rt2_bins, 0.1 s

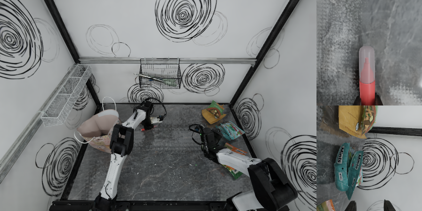R 379 -304 152, 73 -61 -32, 25 -20 95, 31. L 502 125 15, 15 -15 -98, -95 -31 -10, 14. Camera -75 64 892, 67 0 -74, 0 -100 1

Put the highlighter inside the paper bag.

0 128 128 128 128 128 128 171 128 128 128 128 128 128 223
